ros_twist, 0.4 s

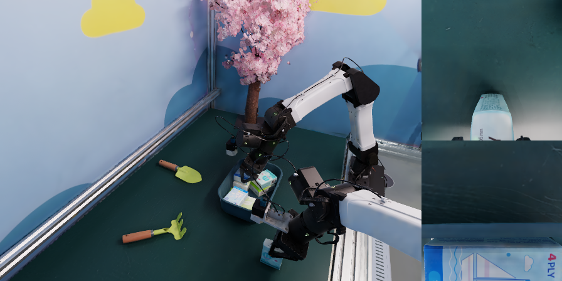R 356 -65 48, 32 -3 -95, -4 -100 1, 65. L 191 187 71, 45 1 -89, 1 -100 -1, 41. Camera 157 611 651, 38 -74 -56, -89 -46 0

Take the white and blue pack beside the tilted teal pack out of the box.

right_twist: {linear: {x: -0.012, y: -0.010, z: 0.080}, angular: {x: -0.03, y: 0.05, z: 0.01}}
right_gripper: {position: 0.063}
left_twist: {linear: {x: -0.006, y: 0.007, z: 0.012}, angular: {x: 0.01, y: 0.02, z: 0.01}}
left_gripper: {position: 0.041}
